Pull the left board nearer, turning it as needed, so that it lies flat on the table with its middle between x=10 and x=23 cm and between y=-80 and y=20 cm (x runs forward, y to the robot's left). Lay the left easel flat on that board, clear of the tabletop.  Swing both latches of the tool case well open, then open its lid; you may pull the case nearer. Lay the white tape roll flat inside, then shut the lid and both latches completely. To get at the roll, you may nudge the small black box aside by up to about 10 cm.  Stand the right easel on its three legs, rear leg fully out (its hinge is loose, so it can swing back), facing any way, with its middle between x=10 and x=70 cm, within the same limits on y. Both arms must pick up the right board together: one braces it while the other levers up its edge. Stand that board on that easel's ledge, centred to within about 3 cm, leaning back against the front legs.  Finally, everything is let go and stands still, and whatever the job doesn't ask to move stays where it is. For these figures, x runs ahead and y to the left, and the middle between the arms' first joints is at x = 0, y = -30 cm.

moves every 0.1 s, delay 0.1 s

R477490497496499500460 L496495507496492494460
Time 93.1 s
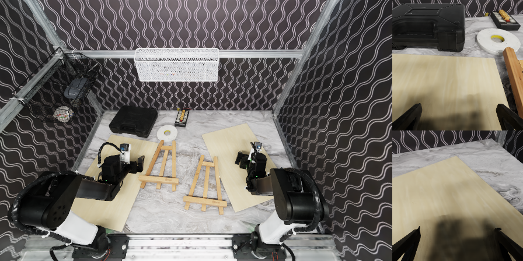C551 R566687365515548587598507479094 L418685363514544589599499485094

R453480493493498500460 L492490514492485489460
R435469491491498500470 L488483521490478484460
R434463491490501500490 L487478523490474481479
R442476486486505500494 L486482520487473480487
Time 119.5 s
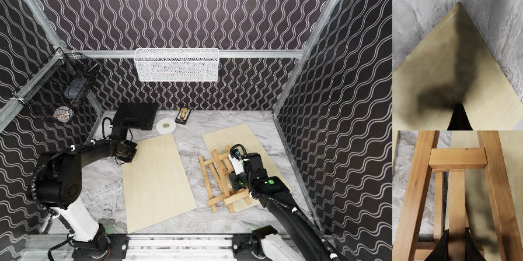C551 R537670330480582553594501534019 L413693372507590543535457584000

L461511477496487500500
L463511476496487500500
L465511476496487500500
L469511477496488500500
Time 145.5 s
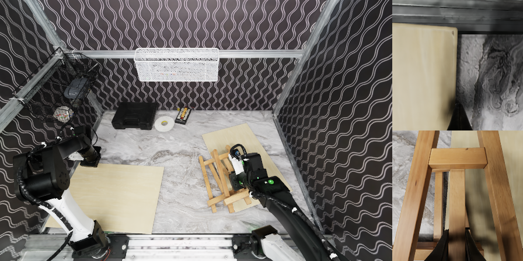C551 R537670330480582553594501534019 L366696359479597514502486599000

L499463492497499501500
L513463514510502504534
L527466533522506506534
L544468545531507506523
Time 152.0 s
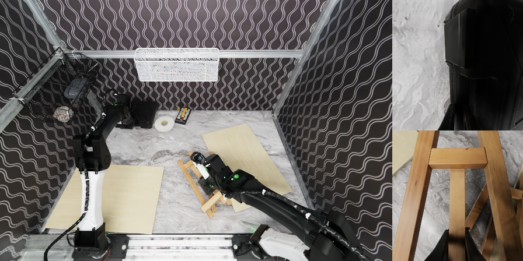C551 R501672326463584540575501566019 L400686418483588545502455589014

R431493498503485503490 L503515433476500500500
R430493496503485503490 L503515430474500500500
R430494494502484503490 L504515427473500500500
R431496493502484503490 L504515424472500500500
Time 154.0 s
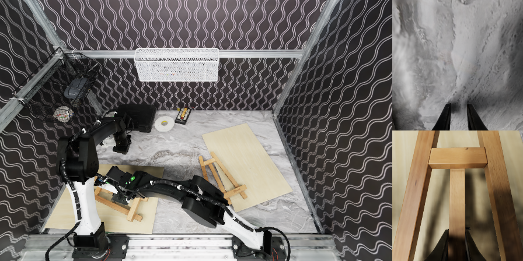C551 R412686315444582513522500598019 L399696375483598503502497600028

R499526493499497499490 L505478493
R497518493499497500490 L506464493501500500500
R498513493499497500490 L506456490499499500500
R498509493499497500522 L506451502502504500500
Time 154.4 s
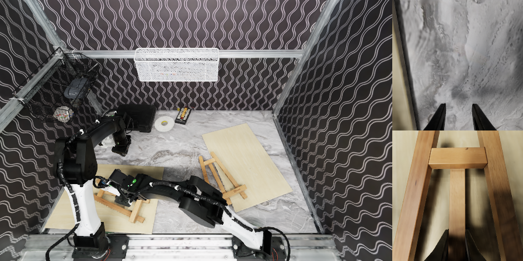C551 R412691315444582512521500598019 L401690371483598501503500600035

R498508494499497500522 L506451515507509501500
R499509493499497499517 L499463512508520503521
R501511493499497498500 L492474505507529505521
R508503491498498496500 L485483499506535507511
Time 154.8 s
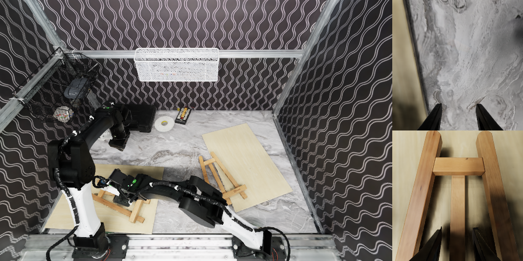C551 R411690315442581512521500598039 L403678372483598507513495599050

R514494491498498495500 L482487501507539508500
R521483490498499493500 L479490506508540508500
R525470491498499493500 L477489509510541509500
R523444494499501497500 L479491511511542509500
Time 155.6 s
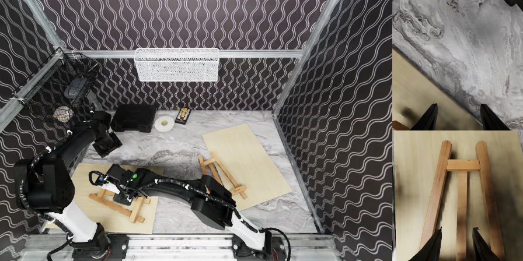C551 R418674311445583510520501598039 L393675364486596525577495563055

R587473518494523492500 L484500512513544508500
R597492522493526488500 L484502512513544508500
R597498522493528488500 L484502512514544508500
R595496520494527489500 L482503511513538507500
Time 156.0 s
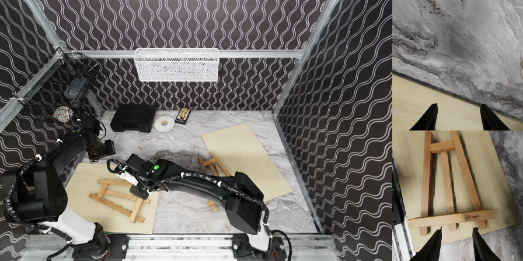C551 R442665315452586515537505593039 L388678361493594533595496530055

R595492517494527490500 L479504508511532506500
R594490518495526491500 L485499511510522505500
R595491516495526490500 L491495514510515504500
R595494515494525489500 L497493516509510503500
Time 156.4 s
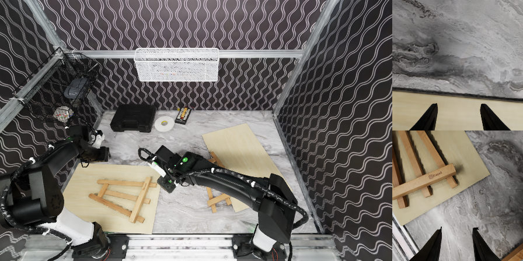C551 R469663321463591520559506581039 L382682359500593536600499504055

R595496513494525488500 L498492515508506502500
R595497511493524488500 L498492514508504501500
R596497508493524488500 L498493514507503501500
R594495510494524490500 L497493512507502501500
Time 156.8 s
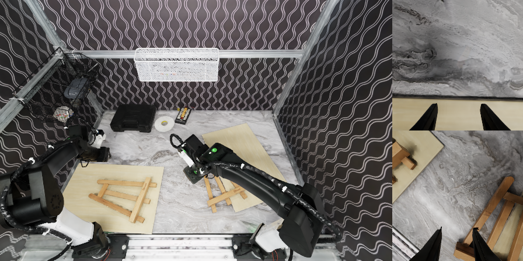C551 R496661328475594523578505563039 L382681360501592539600499498055

R591495511495525491500 L497495509505500501500
R564497504496516492500 L497497505
R537500495496508493500 L498498502
R516501488496501495500
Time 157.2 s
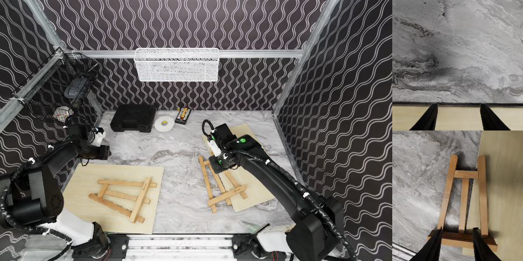C551 R519659335485596526591503541039 L382680363501590544600501496055

R510501488497500496500
R509500489497500497500
R509500490498500497500 L500501498
R508500491498500497500
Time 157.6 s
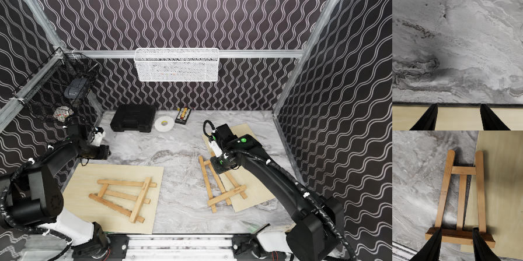C551 R521659334487596524591502541039 L382680363501590544600501496055

R506499494
R504500498
R502500500
hold
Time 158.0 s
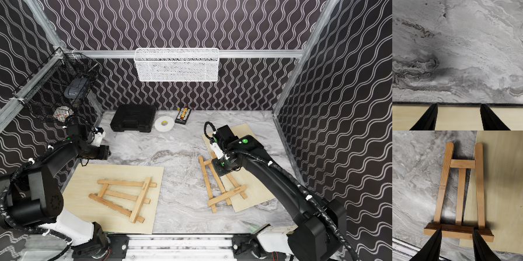C551 R522659332489597522591501541039 L382680363501590544600501496055

hold
hold
hold
L504497511500490496478
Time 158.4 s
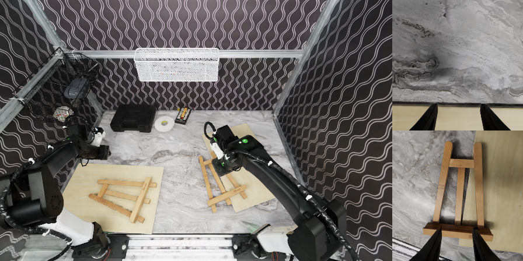C551 R522659332489597522591501541039 L382680363501590544600500497055

L509494522500479492478
L513490533501470489488
L515491540501466488500
L515497538500463487500
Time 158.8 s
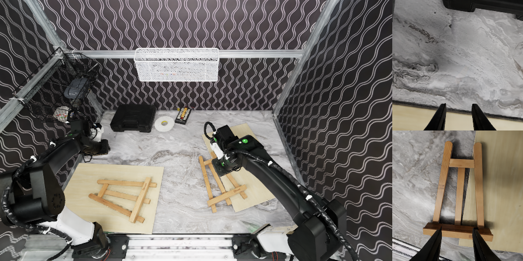C551 R522659332489597522591501541039 L385676369499589546599493515034

L513500535499461486500
L512502534499460486500
L511503535499459486500
L511506535498459487500
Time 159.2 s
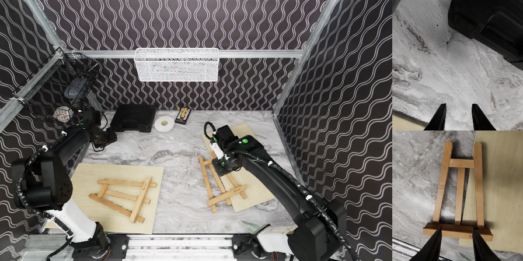C551 R522659332489597522591501541039 L390673380496588547586479547034

L512508534498459487500
L512512532498460487500
L512515530498460487500
L511517530497460487500
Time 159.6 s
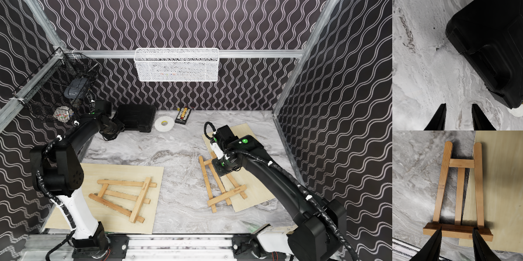C551 R522659332489597522591501541039 L395672393491588546559467574034

L512519530497460487500
L513520530497460488500
L513522527496460488500
L508521515495470492500
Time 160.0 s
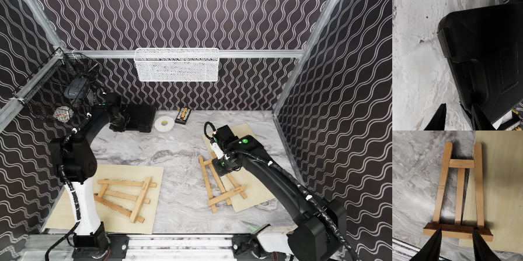C551 R522659332489597522591501541039 L400673405488589544523459588034

L503521501494481496500
L499519491493490500500
L498515494494495502500
L498514496495497503500
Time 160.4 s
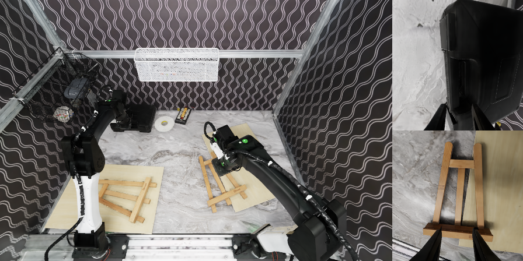C551 R522659332489597522591501541039 L402675408487590541503459591034

L499513498496498503500
L499513499497499503500
L501511499497500502500
L501506500
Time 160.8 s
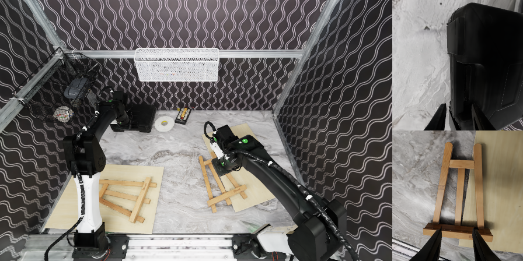C551 R522659332489597523591501541039 L401678407484591537501462593034

hold
L500498501
L500497501
L500498501
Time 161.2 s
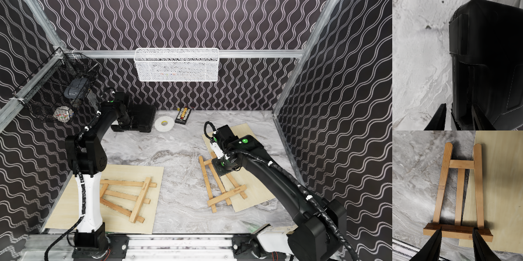C551 R522659332489597523591501541039 L401679407483592536501464593034

hold
hold
hold
hold
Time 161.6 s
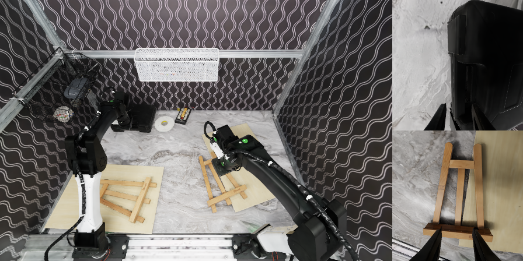C551 R522659332489597523591501541039 L401678407483592537501463593034

L499513504
L497525508
L496530511
L496531511500501500500
L497526510
L496520510
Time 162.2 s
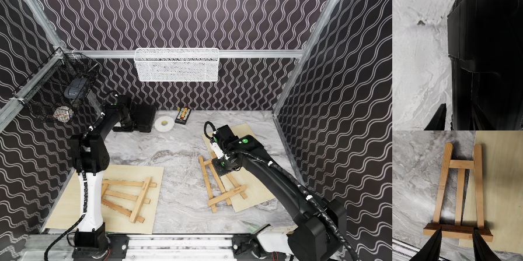C551 R522659332489597523591501541039 L401686410483592535502464593034

L496512508
L497507506
L496503504
L496500504
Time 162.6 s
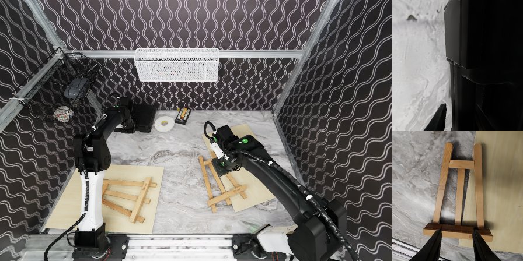C551 R522659332489597523591501541039 L401690411483592535502464593034

L497500503
L496500503
L497501502501501499477
L498501501501501499477
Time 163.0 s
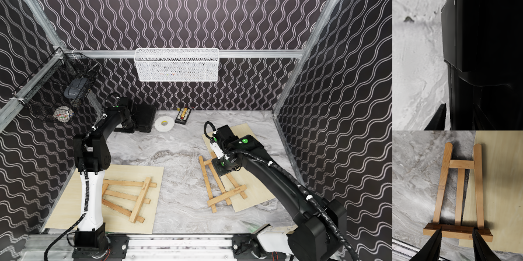C551 R522659332489597523591501541039 L401690411483592536503464593029

L500502500500501499487
L500501501501500499487
L500501501501500499487
hold
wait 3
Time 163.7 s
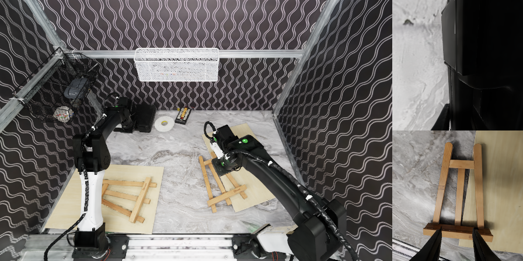C551 R522659332489597523591501541039 L400690412483592537503463593024

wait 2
L500501495499500500490
L500502491498500500490
L500502486496500500490
L500502481494500500490
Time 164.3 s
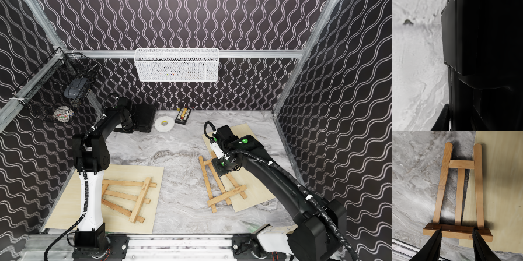C551 R522659332489597523591501541039 L400690411483591538503462593024

L501503475492500500490
L501503468490500500490
L502502462488499500490
L502502457486499500490
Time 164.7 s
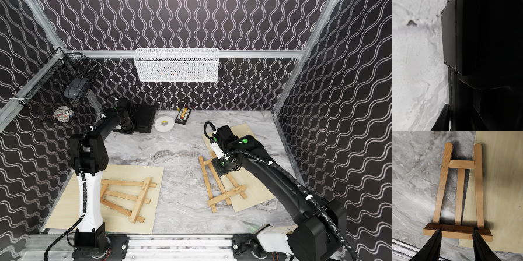C551 R522659332489597523591501541039 L400690410484591538505462592024

L502502455485498500490
L502502453484498500490
L503502448483498500490
L503502443481498500490
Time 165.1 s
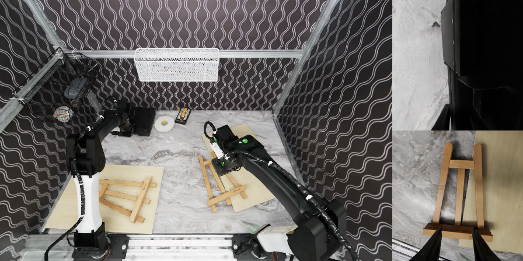C551 R522659332489597523591501541039 L400690404484592535505466594024

L503503440480498500490
L503502439479498500490
L504502439479498501490
L504502438479498501490
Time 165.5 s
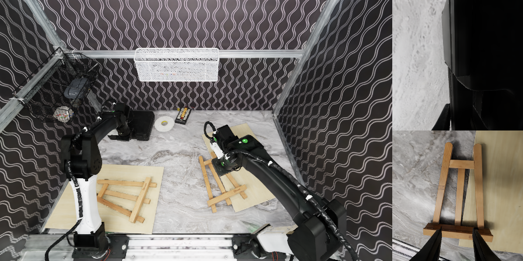C551 R522659332489597523591501541039 L400690395484595528505473596023

L504502438479498501490
L504502439479498501490
L504502441480499501490
L504502443481499501490
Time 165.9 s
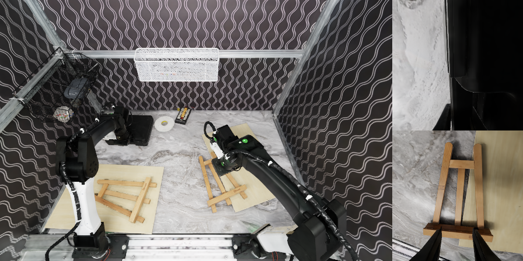C551 R522659332489597523591501541039 L400690386484597520504480598021

L503501451483499501490
L503501459484499501490
L504501467486499501490
L504501469487499501490
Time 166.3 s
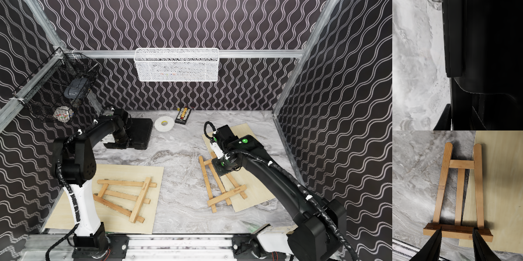C551 R522659332489597523591501541039 L400690381484597516504485599020

L504501469487499501516
L503501469487499501516
L502500470488498501512
L502498478491499501500
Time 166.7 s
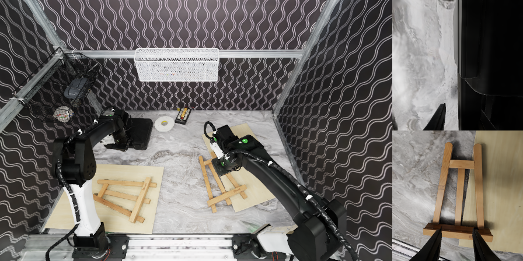C551 R522659332489597523591501541039 L400691378484598512504489599035

L501498481492499501500
L500497485494500501500
L499497491496500501500
L499496496
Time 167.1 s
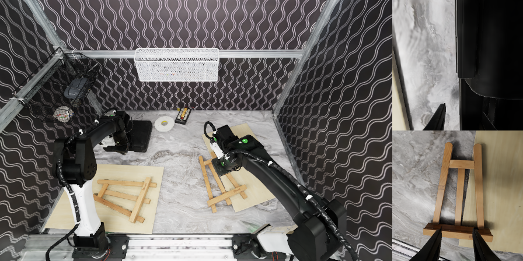C551 R522659332489597523591501541039 L401692373484599504503496600035

L501483495498500501500
L503469492497500501500
L505456504503505501500
L506447520509510502500
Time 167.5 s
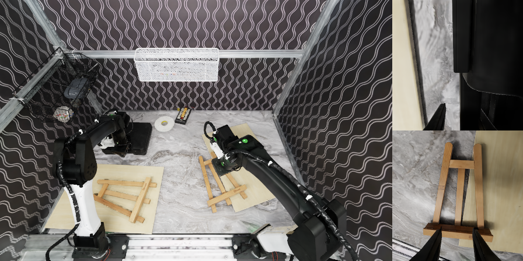C551 R522659332489597523591501541039 L401689369483599497503503600035

L499455521512521503520
L491468517512530504520
L485481510511536506512
L483487512512540507500
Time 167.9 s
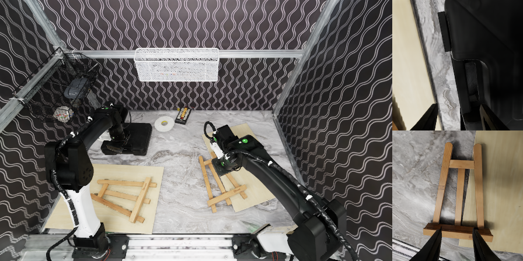C551 R522659332489597523591501541039 L402677368483598504521500598054

L480488518514541507500
L479486523516542507500
L480486525517542507500
L481487525517543507500
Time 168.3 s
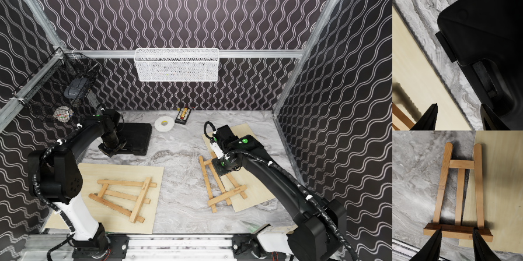C551 R522659332489597523591501541039 L397676363482598512555500583055

L483490526517544506500
L484492526518545506500
L485494526518545506500
L485494526518545506500
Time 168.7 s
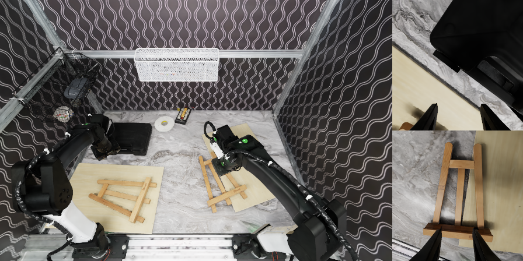C551 R522659332489597523591501541039 L392677360486597522582499557055

L485494526519545506500
L485495525519545506500
L482497522518540506500
L479498520517534505500
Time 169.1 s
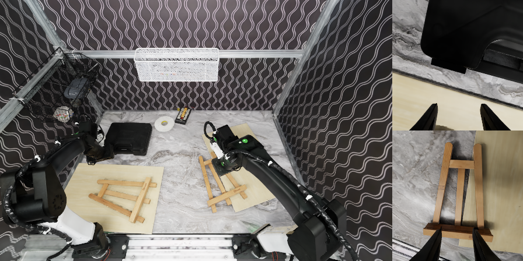C551 R522659332489597523591501541039 L386681357495596529598498522055

L484493524517524504500
L491488527516516504500
L496484530516511503500
L496484529515507502500
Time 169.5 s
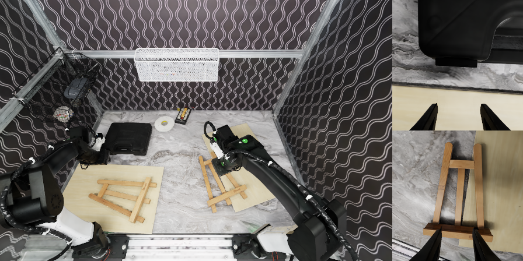C551 R522659332489597523591501541039 L382684355500595532600499503055

L496485528514505502500
L497485528514504502500
L496486526513503502500
L496488522511502502500
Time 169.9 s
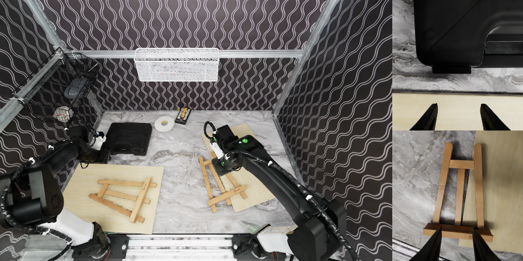C551 R522659332489597523591501541039 L383683358502593535600499498055

L496490517509501502500
L496492513506500501500
L497495508504500501500
L498497504
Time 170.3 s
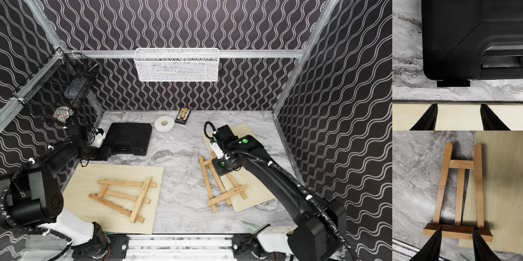C551 R522659332489597523591501541039 L382681362502591542600500496055

L498498502
hold
hold
hold
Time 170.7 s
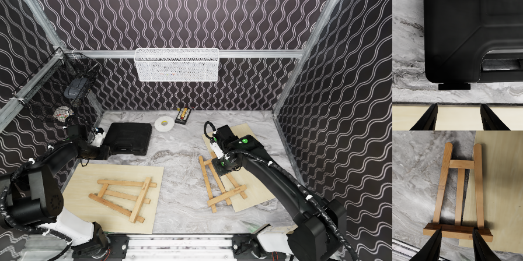C551 R522659332489597523591501541039 L382680363502590544600500496055

L497506503498498500500
L495513507496498500500
L495515509496498500500
L497519509494498500500
L498518507494498500500
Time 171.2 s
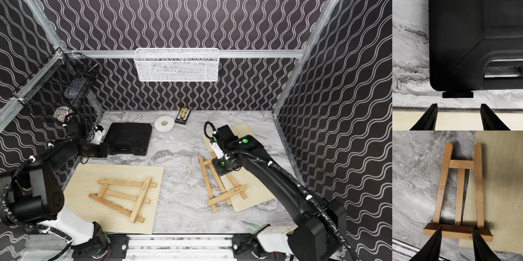C551 R522659332489597523591501541039 L381680366501589545600501496055

L499514508495498500500
L499513504495497500500
L500514501496498500500
L500514500496498500500
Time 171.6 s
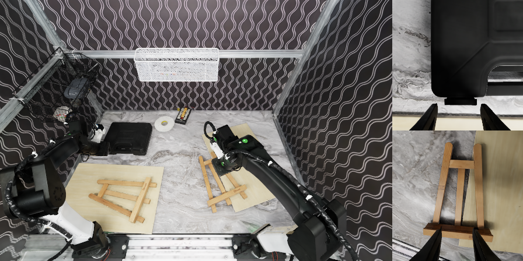C551 R522659332489597523591501541039 L380680368501590544600501497055

L500515500496498500500
L500515500496498500500
L500515500496498500500
L501513500497498500472
L501509501498499500472
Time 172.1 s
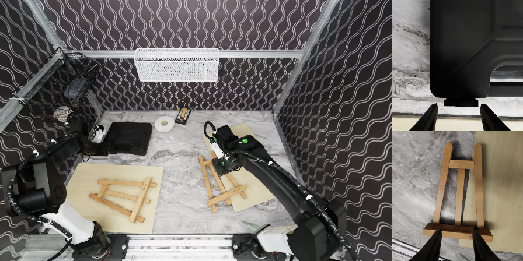C551 R522659332489597523591501541039 L380682368501591542600500498049

L500505501498499500484
L500505501499499500490
L500505498505499500490
L500506494512499500490
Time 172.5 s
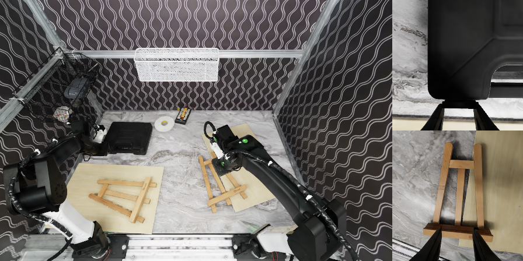C551 R522659332489597523591501541039 L380683369501591542600500498039

L500506492517500500490
L500506490519500499490
L500507490519501500490
L501507490519501500490
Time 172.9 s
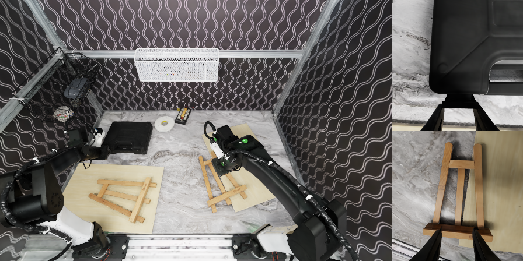C551 R522659332489597523591501541039 L381683367501582557600500499039

L501507491519501500490
L501507491519501500490
L501507491519501500490
L501507491519501500490
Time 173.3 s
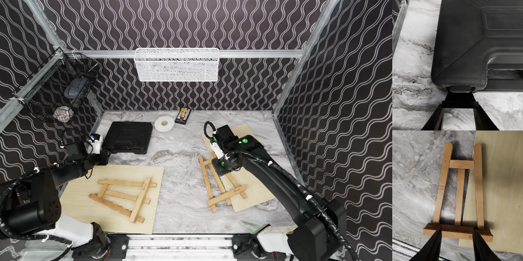C551 R522659332489597523591501541039 L381684366501567574600499499039

L501507492519501500490
L500507492520501501490
L499505494514501501490
L500504495507501501490
